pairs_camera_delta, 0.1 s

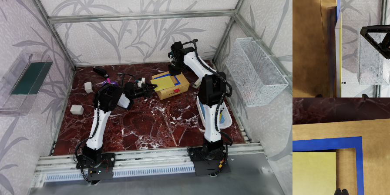R 179 -155 997, -9 27 96, 95 -27 16, 0. L 61 -61 998, 94 -28 18, -1 -57 -82, 41. Camera 872, -2 -57 -82

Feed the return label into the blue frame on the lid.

R: grip=+1 | L: position x=+1 y=-2 z=-1 rotation rx=+0.0 ry=+0.2 rz=-0.2 grip=-1
